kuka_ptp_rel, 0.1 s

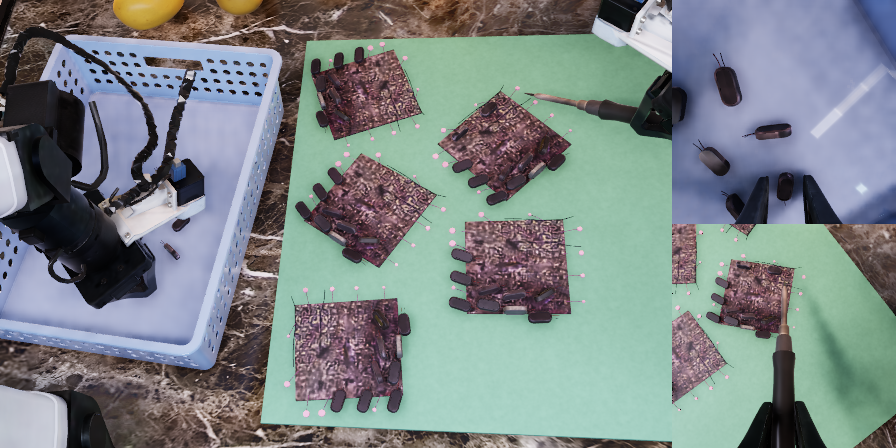R joints 12 90 59 -35 -18 -38, 334 -174 109, 30 40 -87, 81 -59 1, 15. L joints 7 81 34 -39 7 57, 211 311 19, 10 -11 -99, -76 -65 0, 26. Camera -121 -3 736, 48 14 -87, 7 -99 -12

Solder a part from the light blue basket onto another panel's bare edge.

R: GRIP(0.0)
L: PTP_REL {A1 -0.02, A2 0.03, A3 0.02, A4 0.07, A5 0.00, A6 -0.04}
L: GRIP(26.4)
